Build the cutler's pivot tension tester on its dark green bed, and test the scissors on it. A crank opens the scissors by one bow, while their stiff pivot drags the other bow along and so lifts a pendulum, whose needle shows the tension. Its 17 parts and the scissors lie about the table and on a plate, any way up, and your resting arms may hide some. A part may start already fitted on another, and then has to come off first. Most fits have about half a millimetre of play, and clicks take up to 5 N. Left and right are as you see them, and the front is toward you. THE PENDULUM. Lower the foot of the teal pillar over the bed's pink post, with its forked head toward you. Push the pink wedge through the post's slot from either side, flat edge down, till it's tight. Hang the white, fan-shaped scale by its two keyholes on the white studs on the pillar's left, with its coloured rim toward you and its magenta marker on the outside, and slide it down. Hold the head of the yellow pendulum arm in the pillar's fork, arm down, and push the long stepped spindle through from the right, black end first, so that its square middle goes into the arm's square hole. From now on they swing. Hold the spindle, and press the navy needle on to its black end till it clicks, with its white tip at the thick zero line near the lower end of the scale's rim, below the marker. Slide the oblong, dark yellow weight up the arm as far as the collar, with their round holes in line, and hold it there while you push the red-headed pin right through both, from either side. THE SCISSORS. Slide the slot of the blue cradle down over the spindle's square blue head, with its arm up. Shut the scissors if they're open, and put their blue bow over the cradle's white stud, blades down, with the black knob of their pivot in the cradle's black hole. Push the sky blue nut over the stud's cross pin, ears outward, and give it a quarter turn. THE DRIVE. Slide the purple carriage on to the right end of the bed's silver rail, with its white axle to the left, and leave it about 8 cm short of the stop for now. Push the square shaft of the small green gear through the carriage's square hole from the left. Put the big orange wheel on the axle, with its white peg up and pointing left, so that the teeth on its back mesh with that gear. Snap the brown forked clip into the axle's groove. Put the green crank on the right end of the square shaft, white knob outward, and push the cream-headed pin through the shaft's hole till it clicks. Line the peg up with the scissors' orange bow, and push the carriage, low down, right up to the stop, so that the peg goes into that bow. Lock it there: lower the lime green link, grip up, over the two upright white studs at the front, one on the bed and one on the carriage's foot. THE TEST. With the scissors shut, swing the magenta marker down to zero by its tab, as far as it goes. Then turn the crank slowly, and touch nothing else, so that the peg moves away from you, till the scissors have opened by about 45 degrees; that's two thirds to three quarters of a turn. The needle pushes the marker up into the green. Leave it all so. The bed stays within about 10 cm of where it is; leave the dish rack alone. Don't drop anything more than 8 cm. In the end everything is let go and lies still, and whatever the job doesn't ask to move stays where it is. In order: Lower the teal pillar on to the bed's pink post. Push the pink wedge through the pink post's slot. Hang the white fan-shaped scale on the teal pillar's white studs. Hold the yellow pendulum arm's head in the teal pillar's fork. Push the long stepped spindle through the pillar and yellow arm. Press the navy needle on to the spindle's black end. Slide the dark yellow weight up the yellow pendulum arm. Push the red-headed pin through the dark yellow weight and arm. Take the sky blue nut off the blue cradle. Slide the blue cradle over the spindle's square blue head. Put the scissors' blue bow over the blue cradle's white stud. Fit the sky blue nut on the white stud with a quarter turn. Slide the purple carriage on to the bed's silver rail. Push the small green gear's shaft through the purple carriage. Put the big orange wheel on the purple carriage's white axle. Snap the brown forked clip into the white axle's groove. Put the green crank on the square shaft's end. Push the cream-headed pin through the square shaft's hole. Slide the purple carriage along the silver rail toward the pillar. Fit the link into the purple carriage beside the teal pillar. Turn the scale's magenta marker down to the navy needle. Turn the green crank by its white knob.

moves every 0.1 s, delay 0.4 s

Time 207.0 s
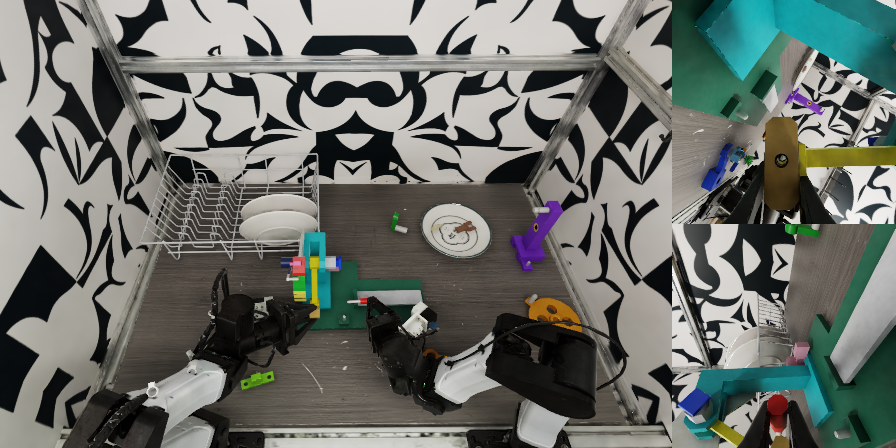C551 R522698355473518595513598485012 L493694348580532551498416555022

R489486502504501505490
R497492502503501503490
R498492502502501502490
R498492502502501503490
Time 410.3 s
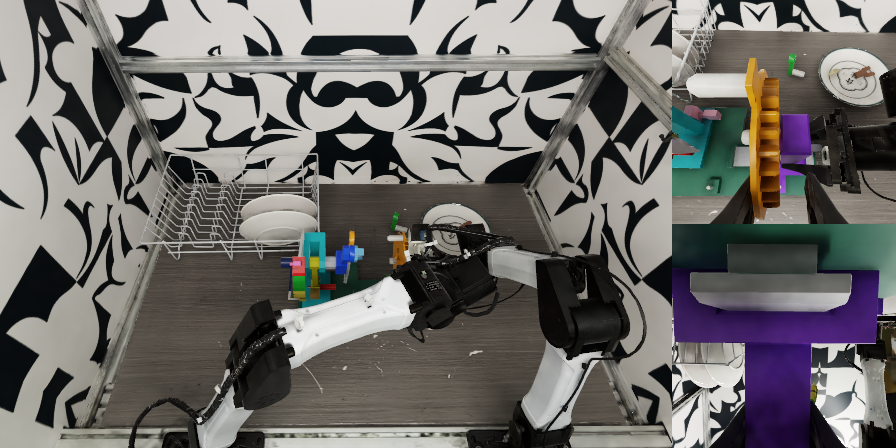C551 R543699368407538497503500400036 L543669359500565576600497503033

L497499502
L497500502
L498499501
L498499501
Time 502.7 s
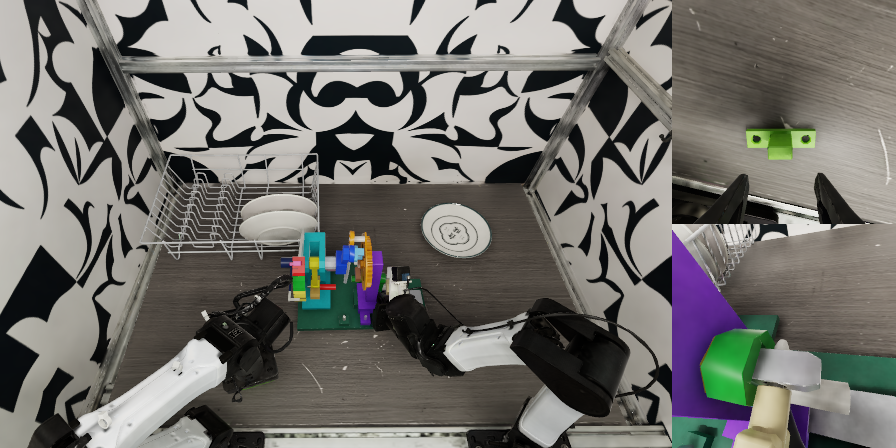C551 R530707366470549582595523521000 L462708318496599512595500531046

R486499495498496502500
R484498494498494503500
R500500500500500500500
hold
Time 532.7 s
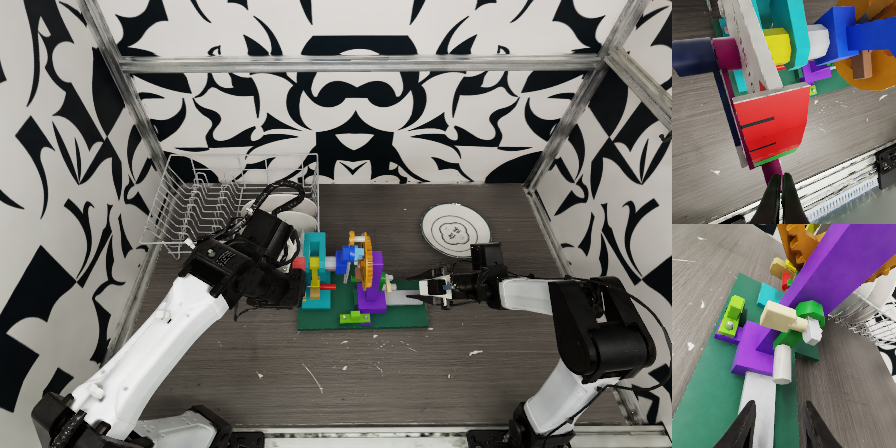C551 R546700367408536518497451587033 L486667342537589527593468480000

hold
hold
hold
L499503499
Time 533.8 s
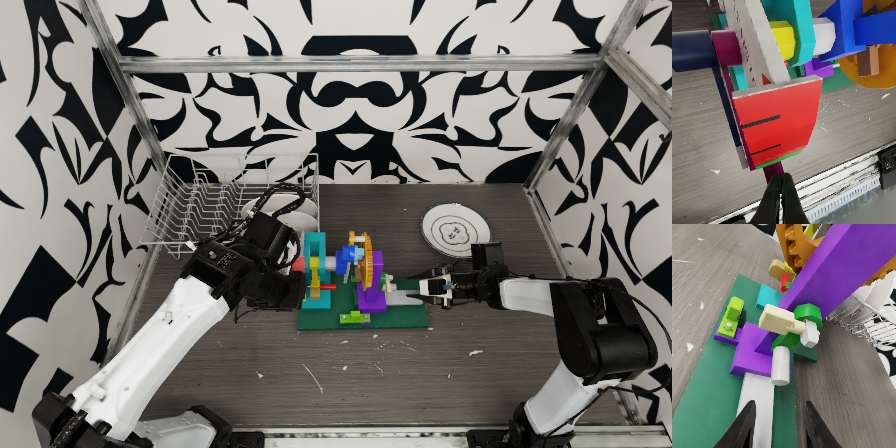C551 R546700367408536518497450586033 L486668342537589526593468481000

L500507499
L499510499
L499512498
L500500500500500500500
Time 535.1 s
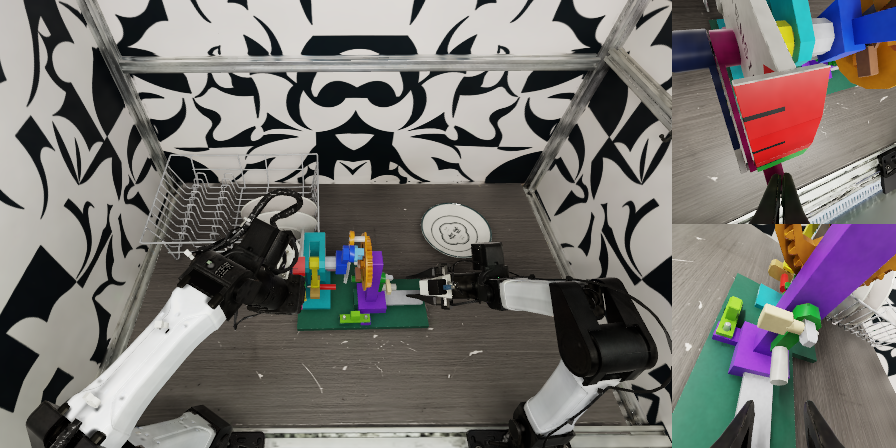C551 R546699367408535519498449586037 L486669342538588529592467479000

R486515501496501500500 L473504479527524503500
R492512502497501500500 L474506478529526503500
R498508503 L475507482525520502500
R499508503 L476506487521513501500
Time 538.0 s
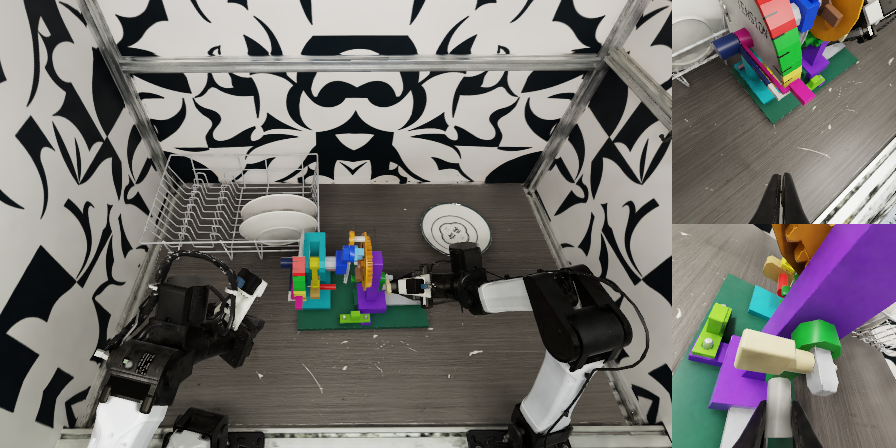C551 R536704370408536519498450587016 L469667329548571552580490440000

R500500501
R500500503
R500499507
R500499510
R500498511
R500496513
R500495516
R500494518
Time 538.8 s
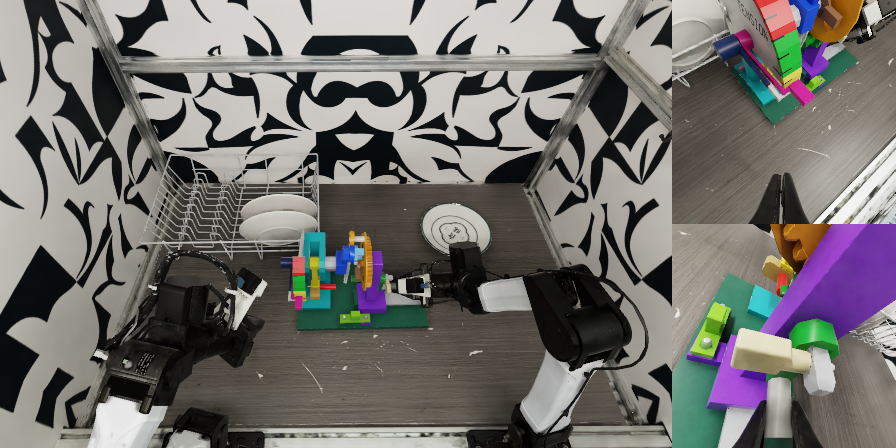C551 R536704370408535518498450587016 L469667329548571552580490440000

R500492521503503499490
R499490523505503499490
R499488526506503499490
R499486528508504499490
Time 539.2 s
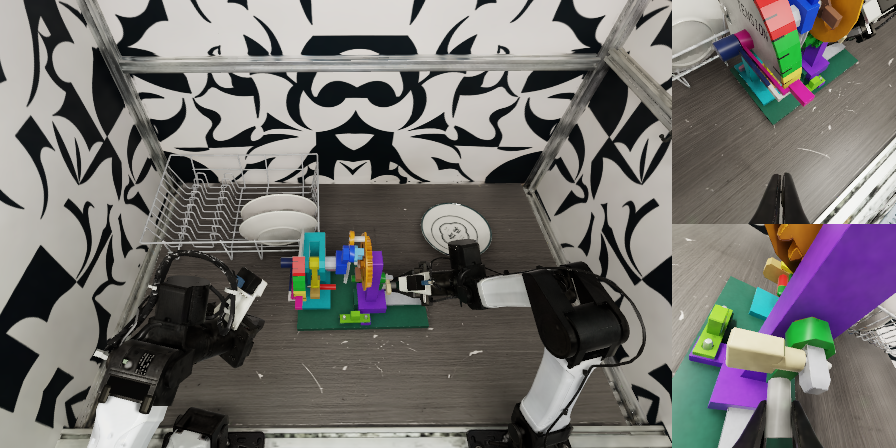C551 R536704370408535515497453588016 L469667329548571552580490440000

R499483530510504499490
R499480531512504499490
R499478531512504499490
R499481521508502500490
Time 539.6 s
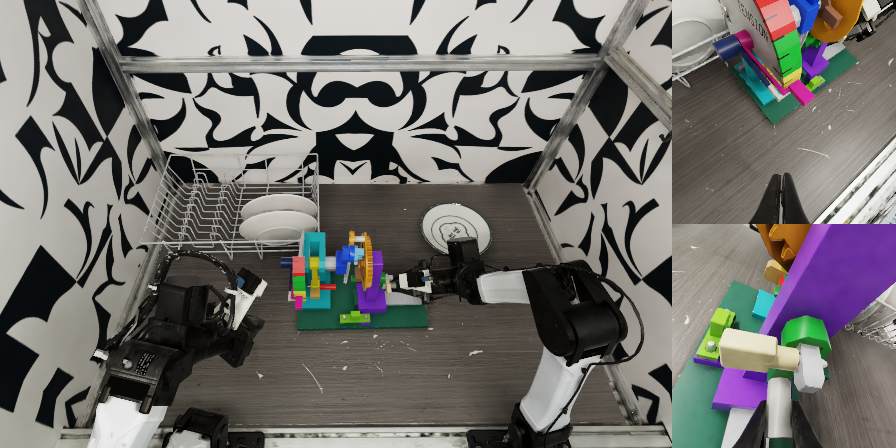C551 R536704370407536512496459591016 L469667329548571552580490440000

R500482515506501501490
R500482513504501501490
R500481512504501501490
R499479511504501501490
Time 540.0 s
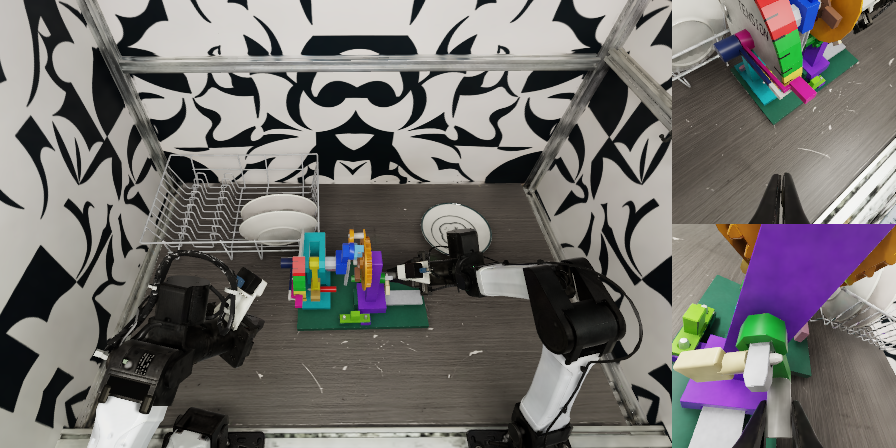C551 R536701376408537516497454589016 L469667329548571552580491440000

R499477510505501501490
R499475510505501501490
R499472510506501501490
R499470510507501501490
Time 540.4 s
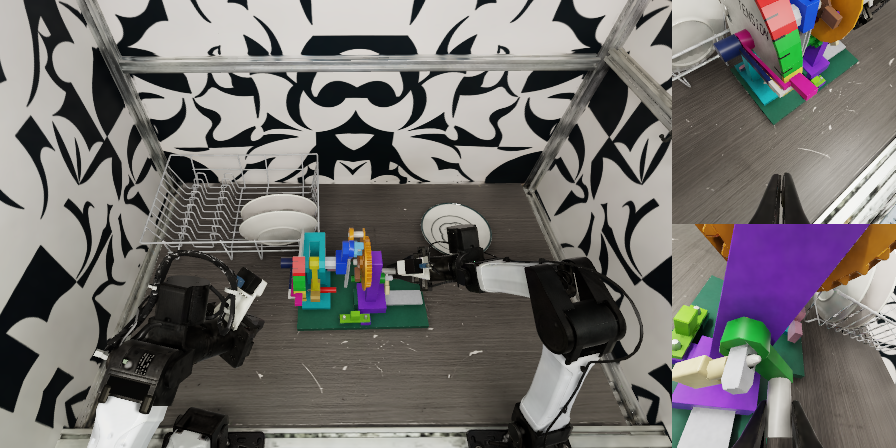C551 R536699378409537516497454589016 L469667329548571552580491440000

R500468509507501501490
R500466508508501502490
R499465506508500502490
R499464504507500502490
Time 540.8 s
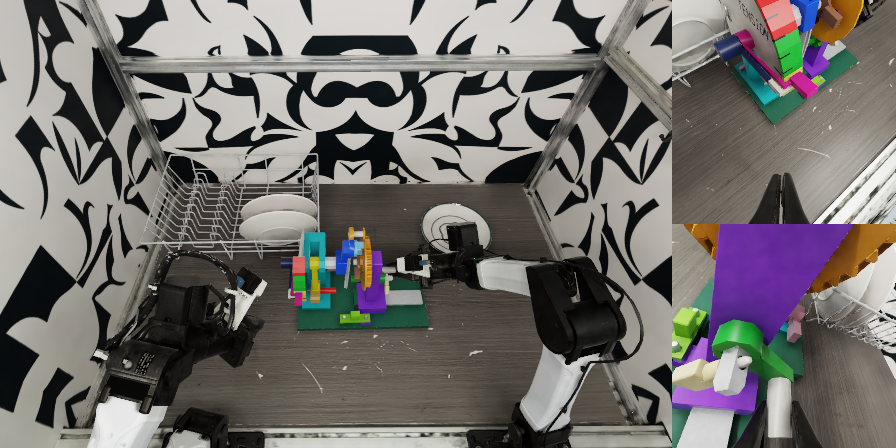C551 R536699378409538516497456590016 L469667329548571552580491440000

R499464502507499503490
R499464499507499503490
R499465497506499503490
R499465495505498503490
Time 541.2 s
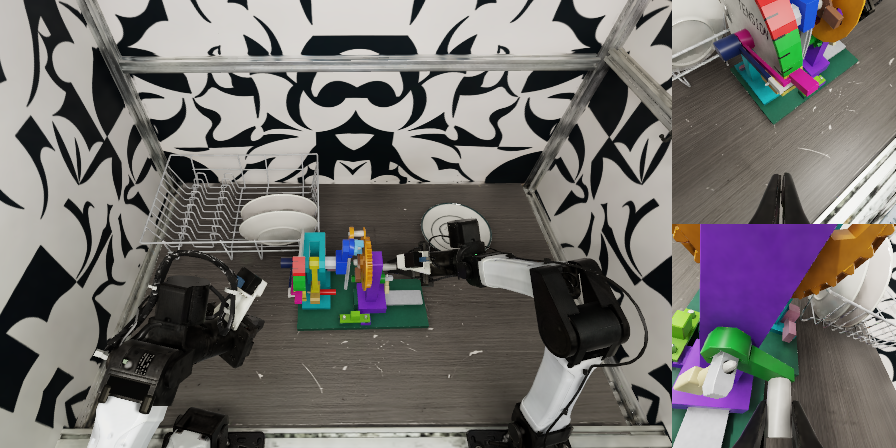C551 R536696379410539517498456590016 L469667329548571552580491440000

R498464493505498504490
R498463491505497505490
R497464491505497505490
R498467490504497505490
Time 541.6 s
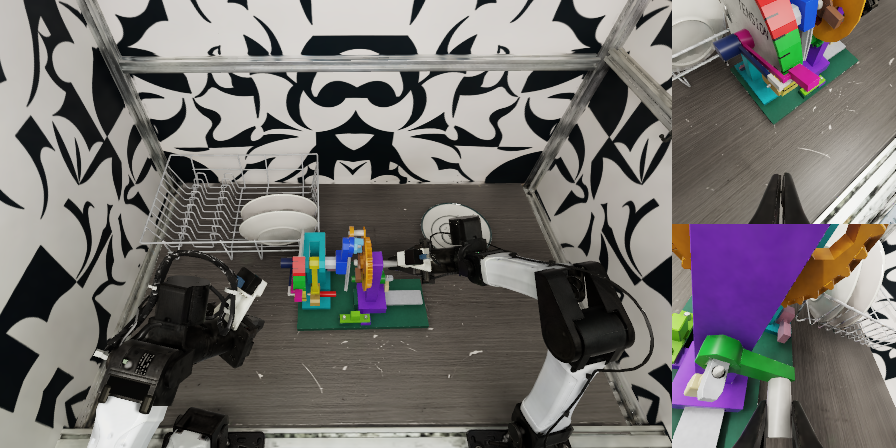C551 R536694380410540519498454589016 L469667329548571552580491440000

R498472490503496505490
R498478491501496505490
R498482492501497504490
R498482492501497504490
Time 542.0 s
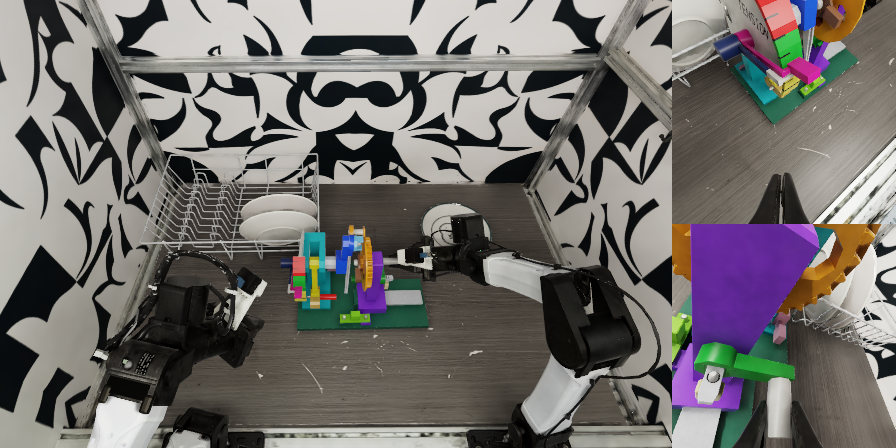C551 R536691380411540521499452588016 L469667329548571552580491440000

R498483492500497504490
R498487494500497504490
R498494496500498503490
R498497499
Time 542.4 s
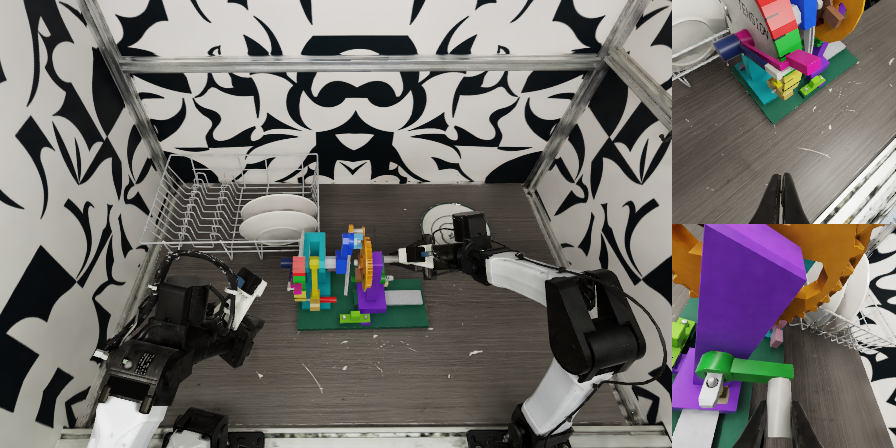C551 R536688379410539521499450587016 L469667329548571552580491440000

R498498500
R499498500
R498498500
R498498500
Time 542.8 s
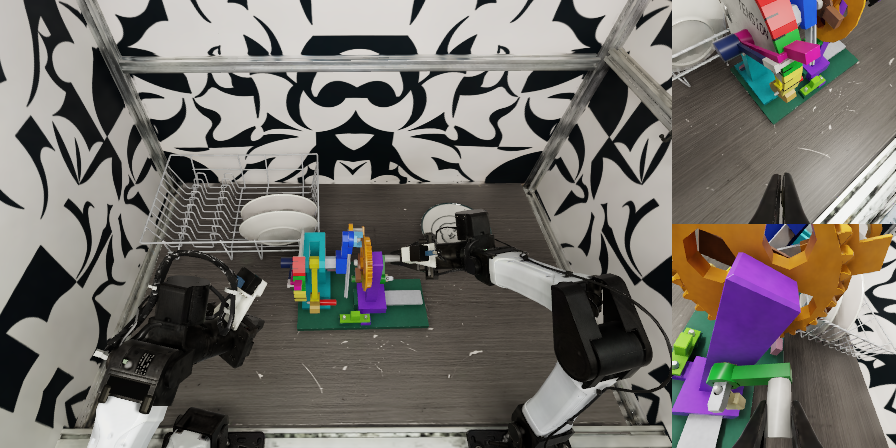C551 R536685377409537520499450587016 L469667329548571552580491440000

R499499501
R499499501
R499499501
R499499501
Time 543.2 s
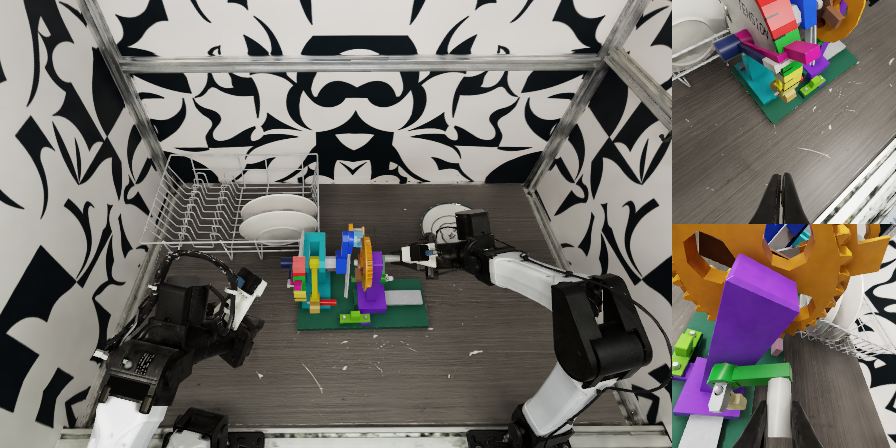C551 R536685377409537519499451587016 L469667329548571552580491440000

R499499501
R499499501
R499497498
R499495496
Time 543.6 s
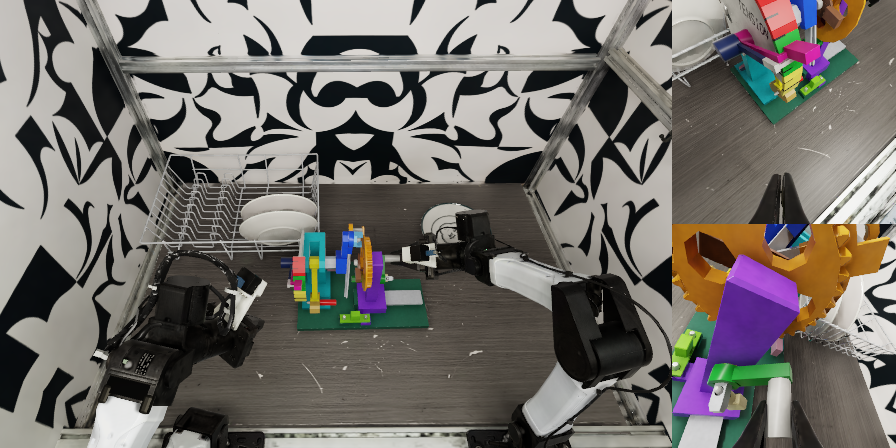C551 R536685377409536519499451587016 L469667329548571552580491440000

R499493493
R499491491
R499491489
R499492489
R499493488
R499494488
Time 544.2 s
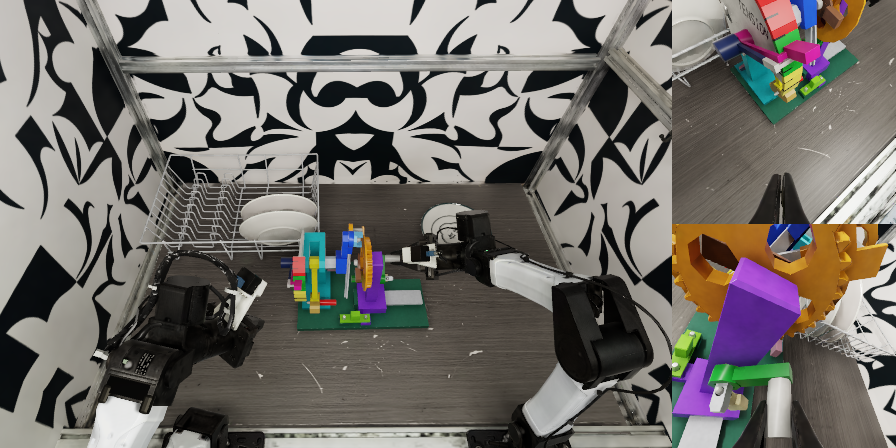C551 R536684377409535519499450587016 L469667329548571552580491440000

R499495487
R500496487
R499497486
R499498486
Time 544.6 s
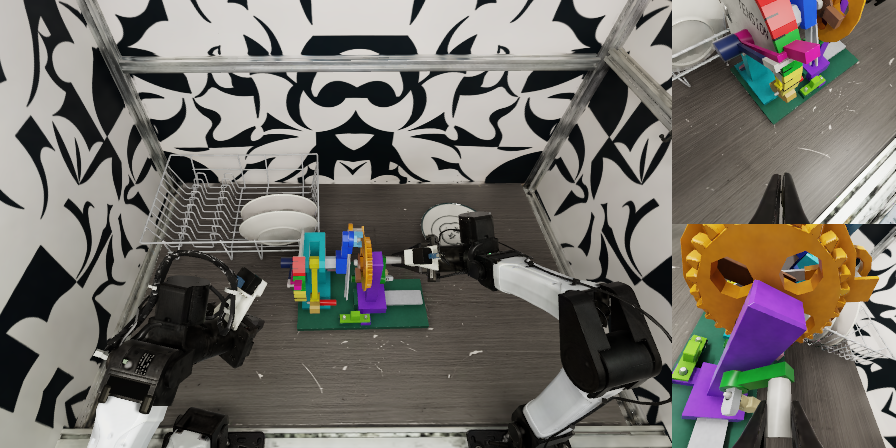C551 R536682374408535520499449586016 L469667329548571552580491440000

R499500487
R499501487
R499502487
R499503487
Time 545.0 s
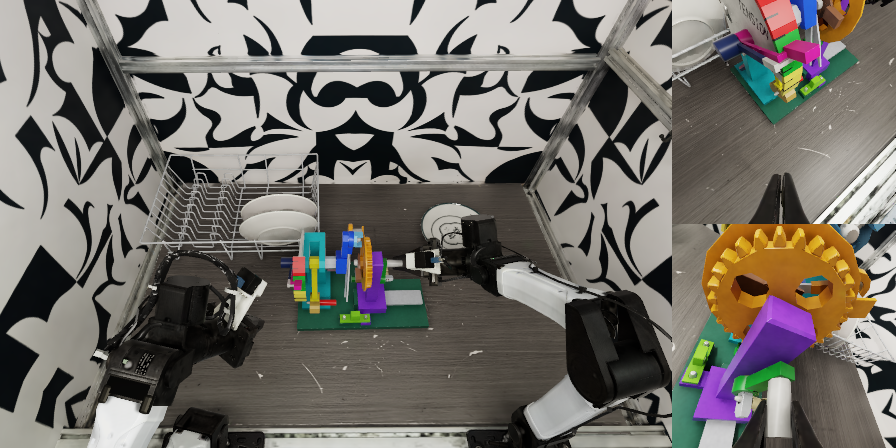C551 R537681371408534519499449586016 L469667329548571552580491440000

R499504487
R499505487
R499506486
R499507486498500497490
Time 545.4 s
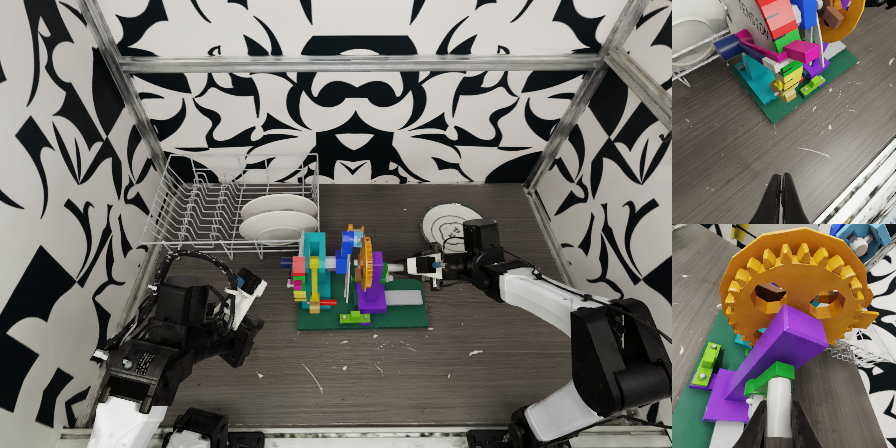C551 R537681368408534519500449586016 L469667329548571552580491440000

R499509486498500497490
R500510487498500497490
R500511486498500498490
R500512487498500498490
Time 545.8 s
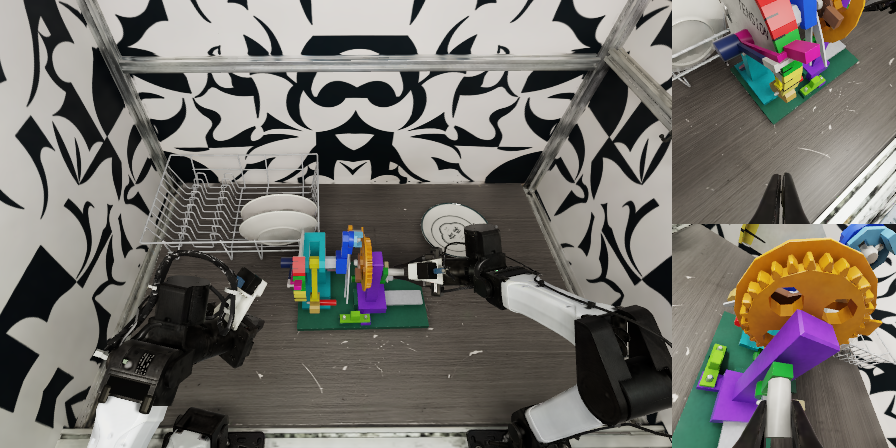C551 R537681365408534520500449586016 L469667329548571552580491440000

R499514487497500497490
R499515487496500497490
R500517487496500497490
R500519486495500497490
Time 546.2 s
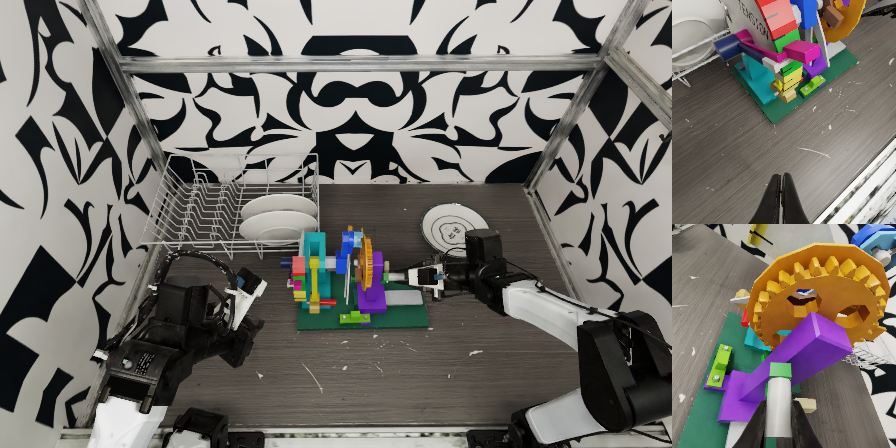C551 R537682363408533520500448585016 L469667329548571552580491440000

R499519487494500496490
R499521487493500496490
R499523487493500496490
R499523487493500496490
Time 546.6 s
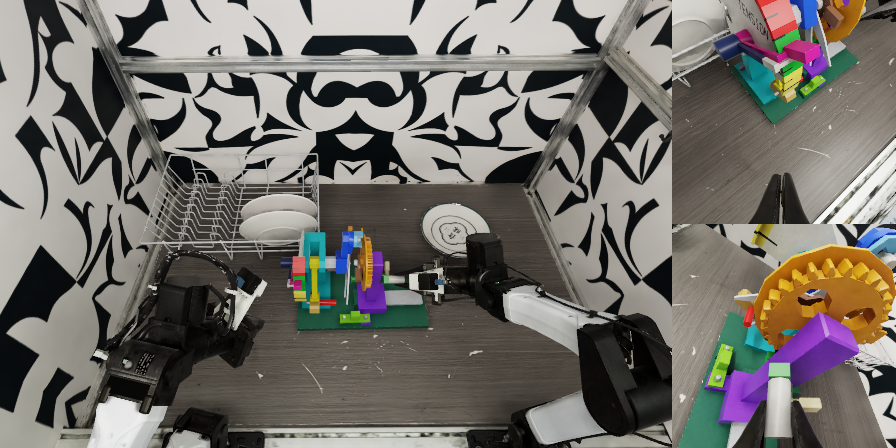C551 R537683362408532521500446584016 L469667329548571552580491440000

R499524487492500495490
R499525487491500495490
R499525487491500495490
R499525487491500495490
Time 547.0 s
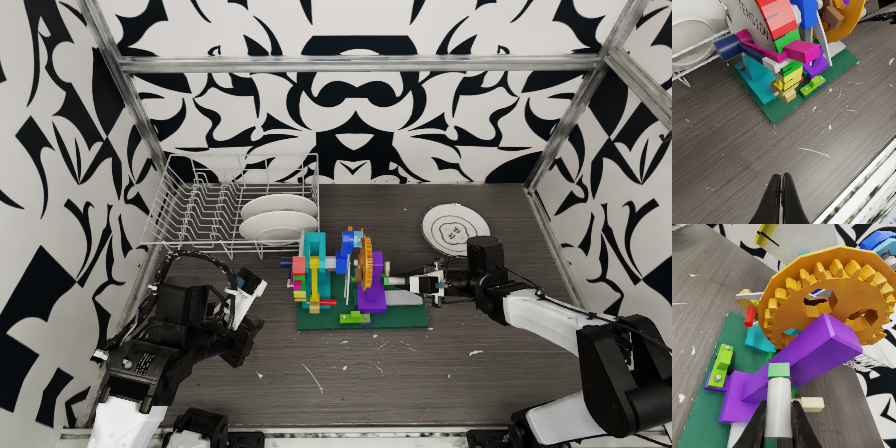C551 R537683361407530522501443582016 L469667329548571552580491440000

R499525487490500495490
R499525487489500495490
R499525487489500495490
R499525487489500494490
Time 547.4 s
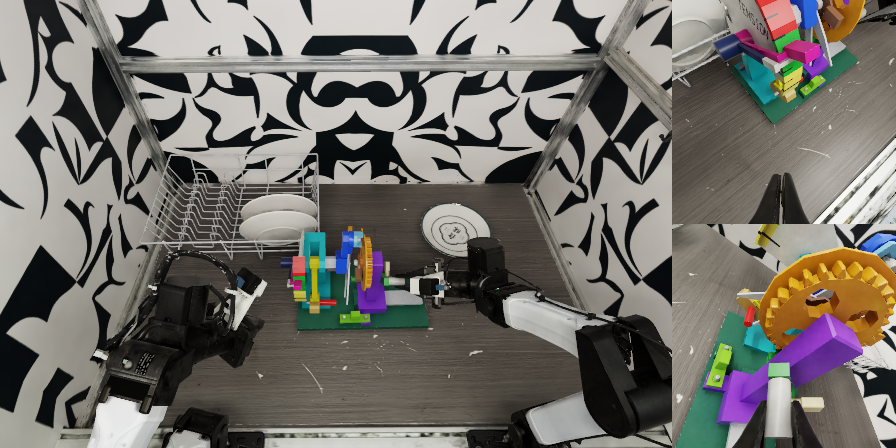C551 R537683361407530522501442582016 L469667329548571552580491440000

R499525487489500494490
R499525487489500494490
R500524488490500495490
R500524488490500495490
R500523489490500495490
R499522490491500495490
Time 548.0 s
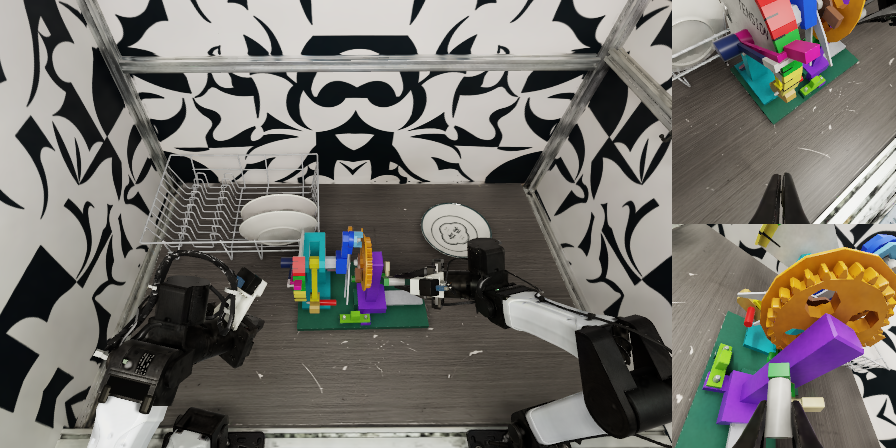C551 R537683361407530522501442582016 L469667329548571552580491440000

R499522491491500495490
R500522491491500495490
R501523491491501494490
R502524491492502494490
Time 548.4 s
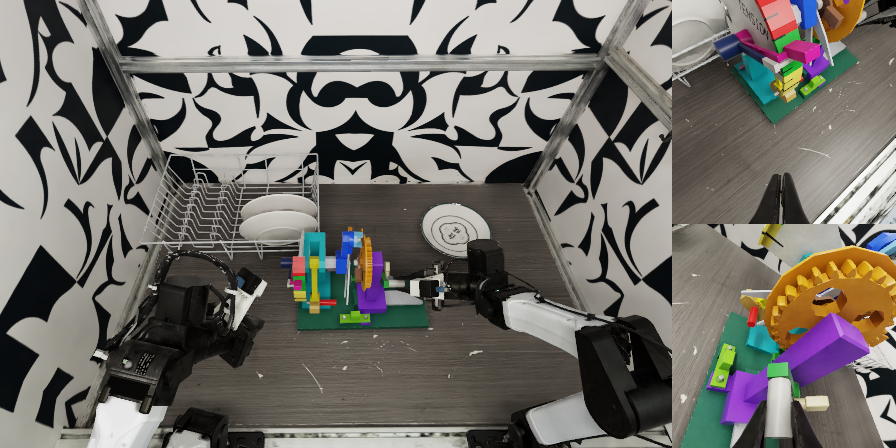C551 R537684360407530522501443582016 L469667329548571552580491440000

R503525492492503494490
R504525493493503494490
R505524496494504494490
R506524498495505494490
R507524499495506493490
R508525500494507493490
R508526500494507493490
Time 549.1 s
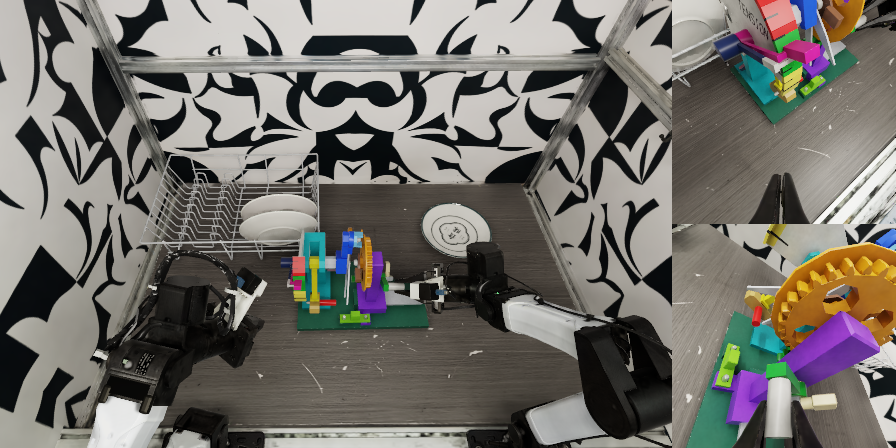C551 R537685359407530521501444583016 L469667329548571552580491440000

R509528500493507492490
R509530500492507492490
R509532499491508492490
R509533499491508492490
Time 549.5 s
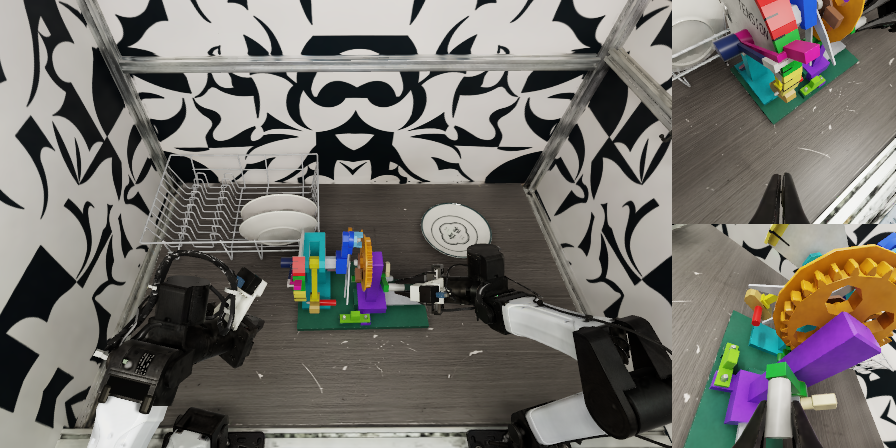C551 R537686359407529522501441581016 L469667329548571552580491440000

R509535498490507492490
R509535498489507492490
R509535498488507491490
R509535498487507491490
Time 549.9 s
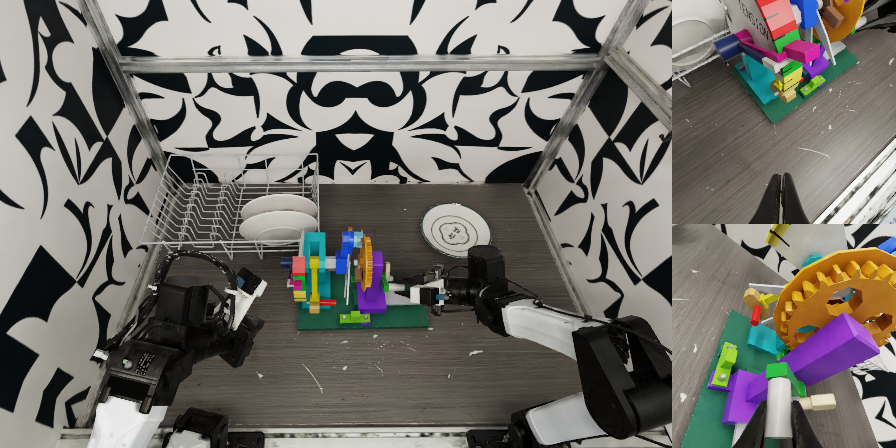C551 R537686359407528523502439579016 L469667329548571552580491440000

R509535498487507491490
R509535498487507491490
R509535498487507491490
R508534498487507492490
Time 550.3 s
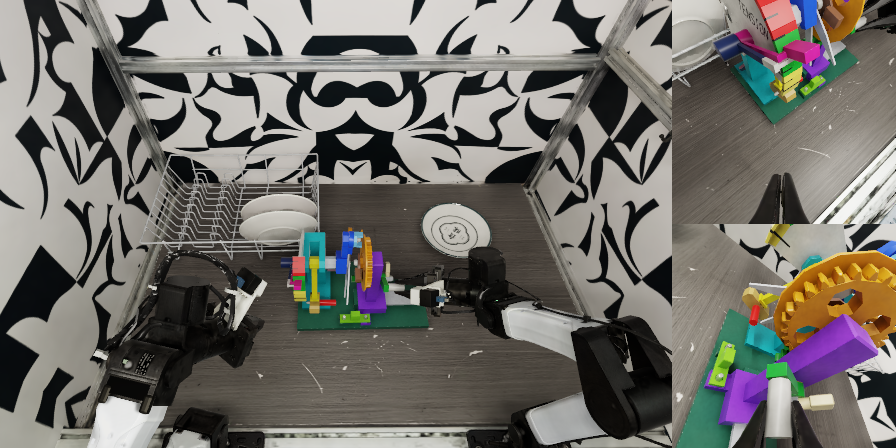C551 R537686359407527524502437578016 L469667329548571552580491440000

R508533499488507492490
R508532499488507492490
R508531500488507492490
R509528502489507492490
R509519505493507493490
R509511506496507495490
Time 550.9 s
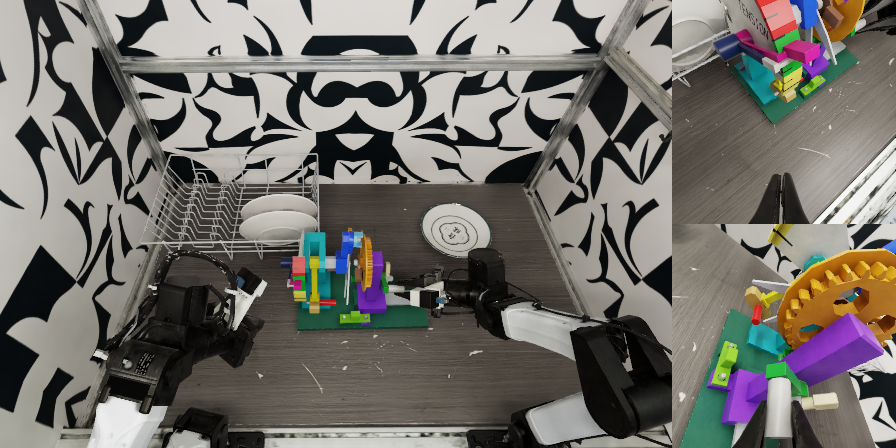C551 R537687358407527524502438578016 L469667329548571552580491440000

R508508506498505496490
R507507505498505497490
R507506505498505497490
R504503503499502498490
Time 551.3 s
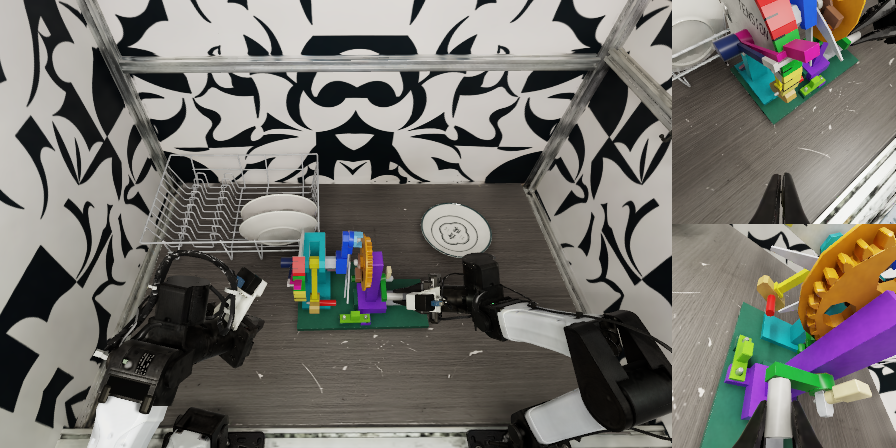C551 R537692357408533522500444583016 L469667329548571552580491440000

R500500500500500500490
R501500501500500500527
R501501502500501500527
R502500503500501500519
R501491507504501501500
R500488508506501502500
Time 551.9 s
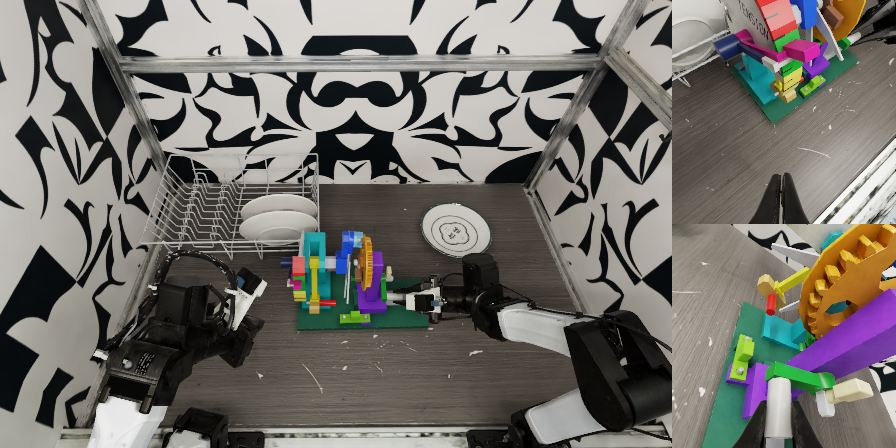C551 R537693357408533522500445583019 L469667329548571552580491440000

R500488508506501502500
R499488507506501502500
R499488507506500501500
R499489507506500501500
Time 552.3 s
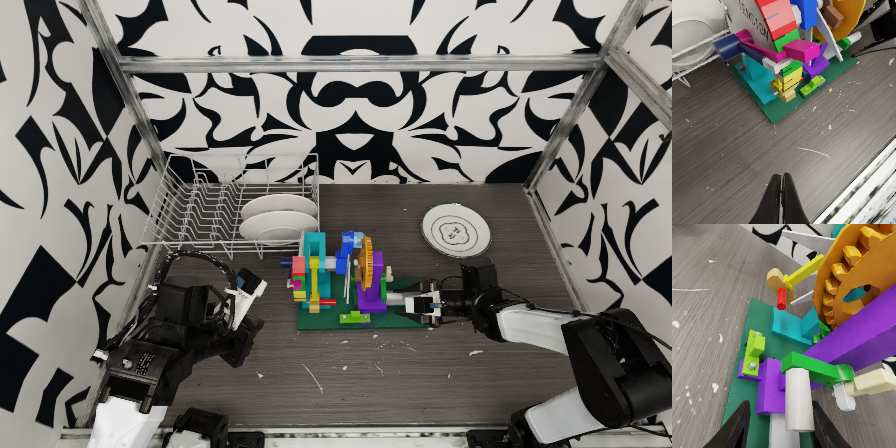C551 R537696355409536521500450586042 L469667329548571552580491440000

R499490506505500501500
R499490506505500501500
R499491505505500501500
R500494503503500501500
R500497502
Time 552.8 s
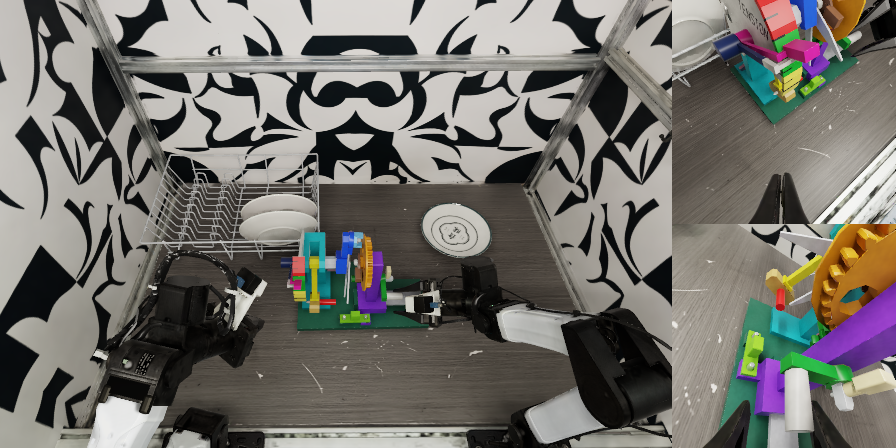C551 R537695355409536521500449586042 L469667329548571552580491440000

hold
hold
hold
R513501494499498500500
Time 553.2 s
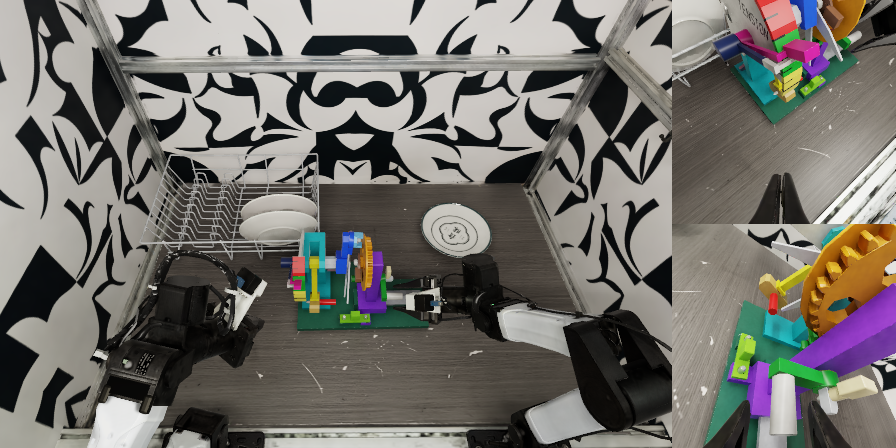C551 R537693357409534522500446584042 L469667329548571552580491440000

R524500488498495500500
R529498483496495500500
R525496476495494500500
R524493467493493501500
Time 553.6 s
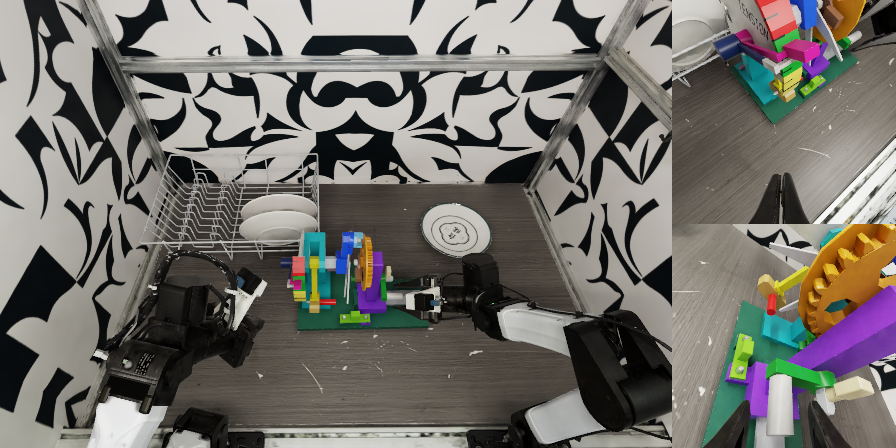C551 R537693357409533523501445583042 L469667329548571552580491440000

R526491460492493502500
R531485467495496502500
R532480475497499502500
R520487480496498503500
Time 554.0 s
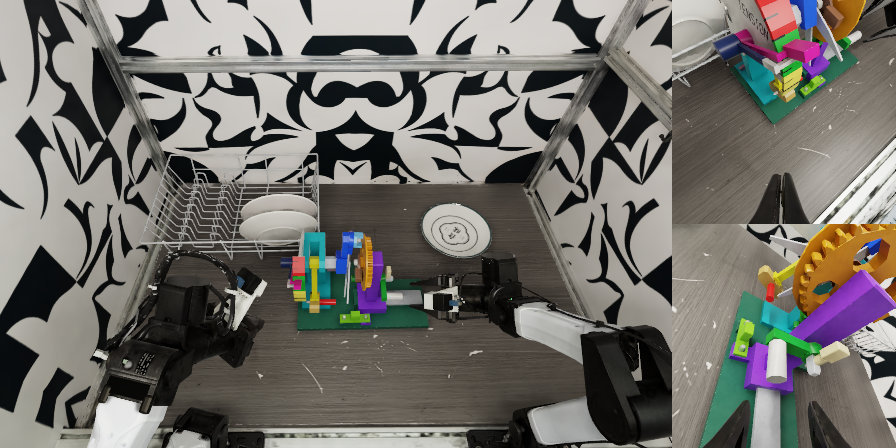C551 R547690356409534524500443582042 L469667329548571552580491440000

R506495481495497503500
R496503481493495504500
R495503484493496504500
R495502487494497504500
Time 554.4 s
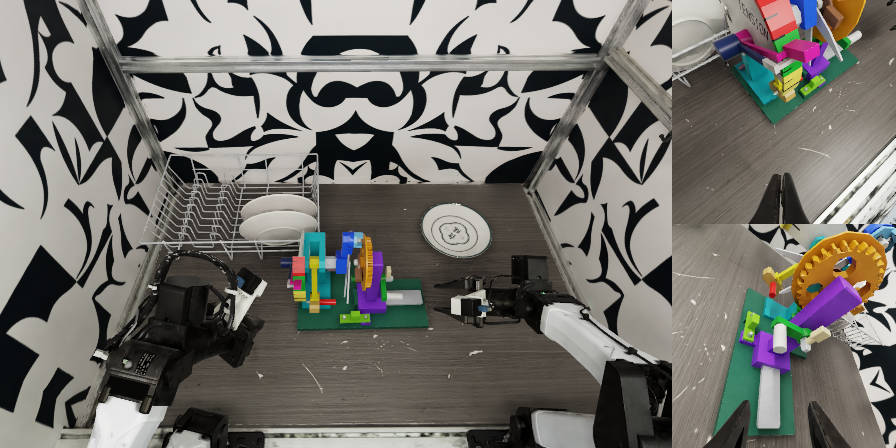C551 R560683352411535528502440580042 L469667329548571552580491440000

R495502488494497504500
R496501491495498503500
R497502493496499502500
R498502496497499501500
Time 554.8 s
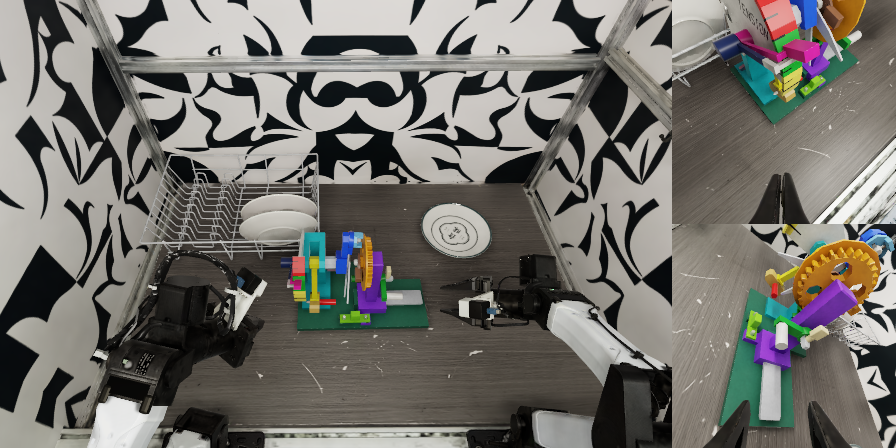C551 R560683350410535526500441580042 L469667329548571552580491440000

R499503497
R499502498
R499502499
R499502500
